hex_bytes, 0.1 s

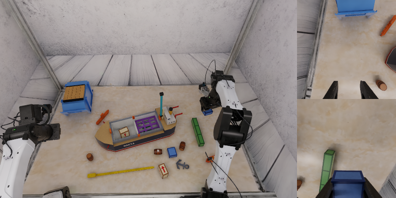R 322 743 583, -3 99 14, 96 -1 29, 45. L -429 665 392, -14 84 53, 99 8 14, 33. Camera 865, 0 75 66, 100 1 0

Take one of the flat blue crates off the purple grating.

8168408728017F88049F9800800800800800800A25
